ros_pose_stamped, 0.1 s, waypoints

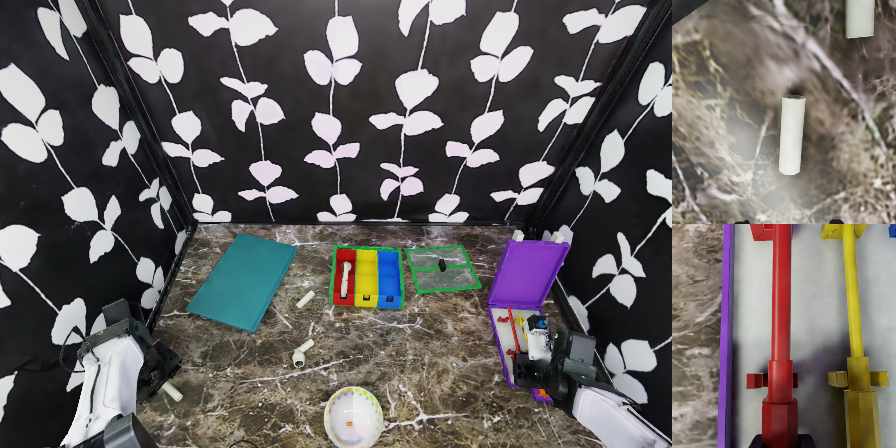R 263 -364 38, 57 -5 -82, -9 -100 0, 14. L 189 441 94, 7 14 -99, 86 -51 -1, 35. Camera -60 57 836, 70 2 -72, 2 -100 -1
right_pose: {position: {x: 0.2629, y: -0.3641, z: 0.0377}, orientation: {x: 0.953, y: -0.043, z: 0.301, w: 0.014}}
right_gripper: {position: 0.0139}
left_pose: {position: {x: 0.1890, y: 0.4413, z: 0.0939}, orientation: {x: -0.866, y: -0.495, z: -0.066, w: 0.041}}
left_gripper: {position: 0.0354}

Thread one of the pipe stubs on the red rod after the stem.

right_pose: {position: {x: 0.2719, y: -0.3621, z: 0.0481}, orientation: {x: 0.945, y: -0.028, z: 0.325, w: 0.010}}
right_gripper: {position: 0.0000}
left_pose: {position: {x: 0.1888, y: 0.4414, z: 0.0938}, orientation: {x: -0.868, y: -0.491, z: -0.068, w: 0.041}}
left_gripper: {position: 0.0360}
